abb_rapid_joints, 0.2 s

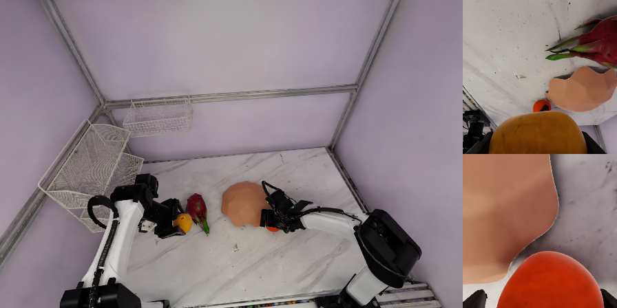R joints 32 95 53 -24 4 44, 305 -115 42, 36 15 -92, -16 -96 -22, 89. L joints 2 82 78 -80 28 -93, 257 233 202, 9 -47 -88, 100 7 7, 66. Camera -79 64 869, 70 -3 -72, -8 -100 -3
T_ROB_R: MoveAbsJ [32.4,94.9,52.6,-24.3,3.8,44.3], vmax, fine, tool0;
T_ROB_R: g_MoveTo 89.1;
T_ROB_L: MoveAbsJ [1.7,81.9,77.6,-79.8,28.1,-93.4], vmax, fine, tool0;
T_ROB_L: g_MoveTo 65.7;

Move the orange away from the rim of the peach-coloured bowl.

T_ROB_R: MoveAbsJ [32.1,95.7,52.0,-24.3,4.6,44.0], vmax, fine, tool0;
T_ROB_R: g_MoveTo 90.2;
T_ROB_L: g_MoveTo 45.9;
